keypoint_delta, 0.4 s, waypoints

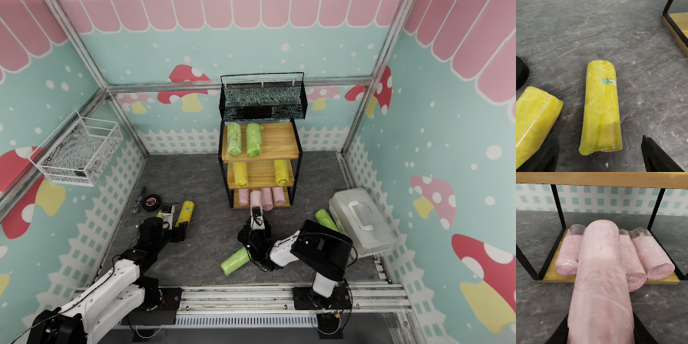R -20 810 429, -5 32 94, 100 -2 6, 41. L -356 816 406, 8 60 80, 99 0 -10, 76. Camera 893, -1 77 64, 100 2 0

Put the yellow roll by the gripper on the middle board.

R495523552539498503457500498 L502538512504502500495503499
